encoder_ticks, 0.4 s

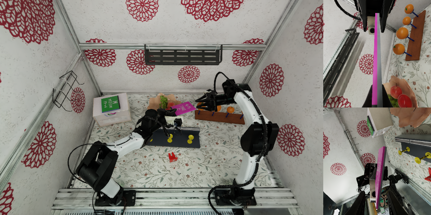R joints 1 118 115 -79 -74 29, 403 -130 287, 1 96 -29, -32 -27 -91, 33. L joints -34 91 51 33 14 63, 379 -1 252, 66 -74 -11, -42 -25 -87, 6. Camera -115 75 894, 63 -1 -78, 0 -100 0
2061,3390,3362,1147,1206,2381,33,1660,3085,2627,2427,2209,2763,6

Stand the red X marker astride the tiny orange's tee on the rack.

2006,3229,3288,1090,1456,2146,34,1705,3042,2716,2114,2251,2411,0
